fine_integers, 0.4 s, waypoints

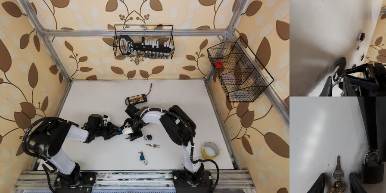R 235 30 15, -16 40 -90, 94 33 -2, 38. L 268 101 29, 30 -76 -57, 24 -52 82, 15. Camera -156 -61 892, 63 0 -78, -1 -100 -1
23506,3045,1455,-15965,-22342,-3411,3825,26800,10123,2922,21395,4467,1960,1481

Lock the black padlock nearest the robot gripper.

24204,1739,5982,-17618,-21145,-3038,5296,25352,13712,6683,21311,4048,2056,1425
